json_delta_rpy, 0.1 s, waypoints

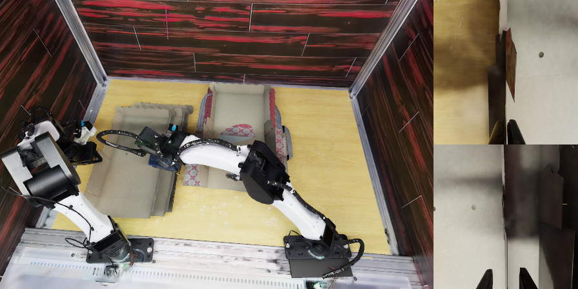R 280 187 79, 37 29 -88, -9 -93 -35, 25. L 298 423 68, 21 -32 -92, -5 -95 31, 2. Camera -173 2 889, 54 0 -84, -2 -100 -1

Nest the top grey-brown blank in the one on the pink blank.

{"right": {"position": {"x": 3.1, "y": 7.3, "z": -14.4}, "rotation": {"roll": -0.6, "pitch": -0.2, "yaw": 1.1}, "grip": 0.30}, "left": {"position": {"x": 0.0, "y": 1.0, "z": -0.3}, "rotation": {"roll": 0.2, "pitch": -0.1, "yaw": 0.1}, "grip": 0.00}}
